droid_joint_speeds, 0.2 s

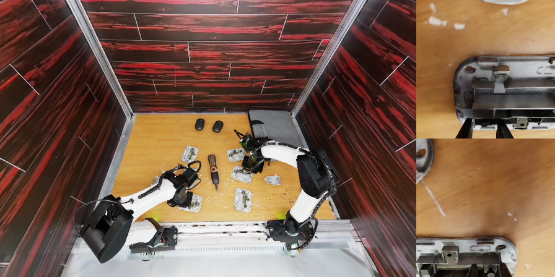R joints 25 102 64 -50 1 51, 278 -173 29, 1 0 -100, -44 -90 0, 20. L joints -42 74 36 -51 0 -29, 135 184 28, 1 0 -100, -23 -97 0, 19. Camera -109 90 862, 60 -5 -80, -7 -100 1

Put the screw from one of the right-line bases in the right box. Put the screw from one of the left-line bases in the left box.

[0.00, 0.00, 0.00, 0.00, 0.00, -0.01, 0.95, 0.00, 0.00, 0.00, 0.00, 0.00, 0.00, 0.97]
